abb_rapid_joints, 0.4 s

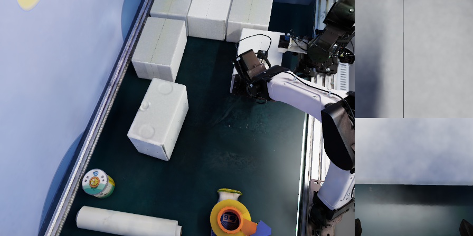R joints 65 61 37 -56 20 63, 125 -170 87, 37 -1 -93, -1 -100 1, 96. L joints -46 108 74 -32 21 39, 249 -48 83, -1 -52 -86, -100 1 1, 96. Camera 304 477 896, 19 -40 -90, -96 -25 -10
T_ROB_R: MoveAbsJ [65.1,61.1,37.0,-55.6,19.9,63.2], vmax, fine, tool0;
T_ROB_R: g_MoveTo 95.6;
T_ROB_L: MoveAbsJ [-45.9,107.7,73.9,-31.6,21.1,39.2], vmax, fine, tool0;
T_ROB_L: g_MoveTo 95.8;

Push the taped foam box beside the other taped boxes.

T_ROB_R: MoveAbsJ [52.1,65.3,39.0,-48.8,17.5,50.0], vmax, fine, tool0;
T_ROB_R: g_MoveTo 96.8;
T_ROB_L: MoveAbsJ [-39.2,97.2,67.4,-39.2,23.5,45.9], vmax, fine, tool0;
T_ROB_L: g_MoveTo 96.2;
